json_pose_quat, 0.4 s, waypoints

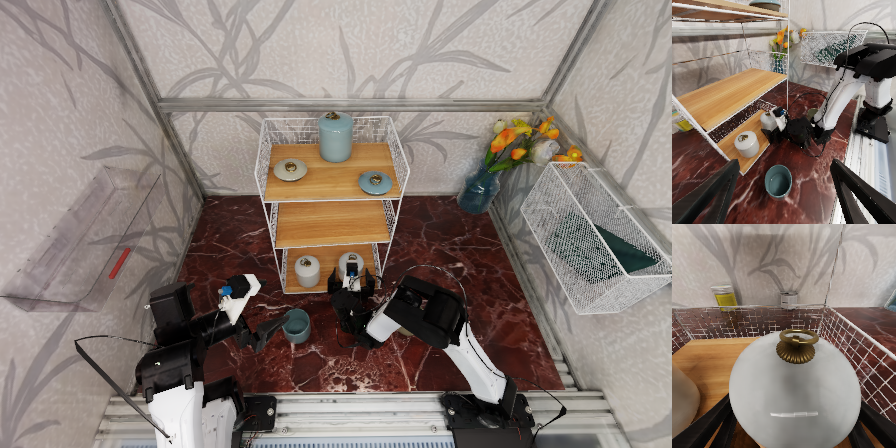R 374 11 43, 98 -3 -17, -4 -100 0, 94. L 163 195 284, 56 -78 -28, -82 -58 -1, 94. Camera -118 66 880, 63 -1 -77, -1 -100 1
{"right": {"position": [0.374, 0.011, 0.043], "rotation": [0.011, 0.766, -0.014, 0.642], "gripper": 0.094}, "left": {"position": [0.163, 0.195, 0.284], "rotation": [0.274, 0.710, -0.369, 0.534], "gripper": 0.094}}

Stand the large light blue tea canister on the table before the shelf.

{"right": {"position": [0.278, -0.002, 0.118], "rotation": [-0.032, 0.769, 0.041, 0.638], "gripper": 0.095}, "left": {"position": [0.219, 0.162, 0.399], "rotation": [0.196, 0.742, -0.245, 0.592], "gripper": 0.095}}
